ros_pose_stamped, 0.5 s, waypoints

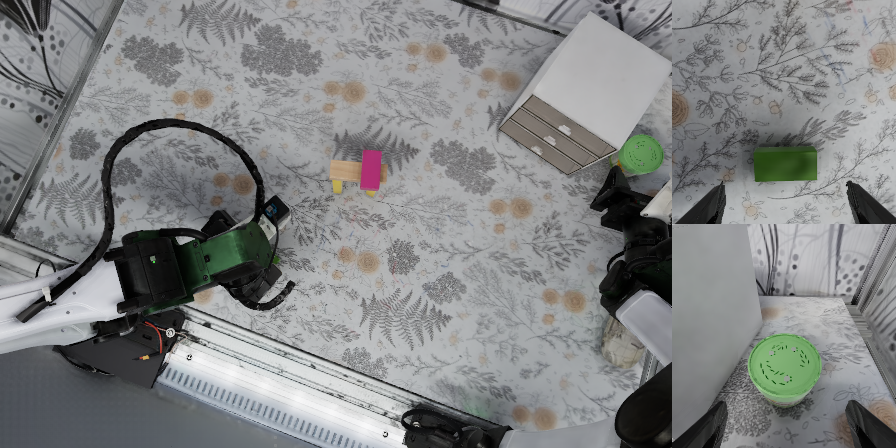R 502 -430 58, 93 3 -37, 4 -100 0, 86. L 172 126 63, 29 -17 -94, -45 -89 2, 86. Camera 159 -21 768, 14 6 -99, 35 -94 0
right_pose: {position: {x: 0.5020, y: -0.4302, z: 0.0582}, orientation: {x: -0.829, y: -0.015, z: -0.560, w: 0.010}}
right_gripper: {position: 0.0864}
left_pose: {position: {x: 0.1724, y: 0.1259, z: 0.0632}, orientation: {x: 0.959, y: -0.225, z: 0.166, w: 0.052}}
left_gripper: {position: 0.0863}

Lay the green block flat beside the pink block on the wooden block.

right_pose: {position: {x: 0.5020, y: -0.4302, z: 0.0582}, orientation: {x: -0.828, y: -0.016, z: -0.560, w: 0.011}}
right_gripper: {position: 0.0873}
left_pose: {position: {x: 0.1747, y: 0.1274, z: 0.0576}, orientation: {x: 0.960, y: -0.220, z: 0.169, w: 0.038}}
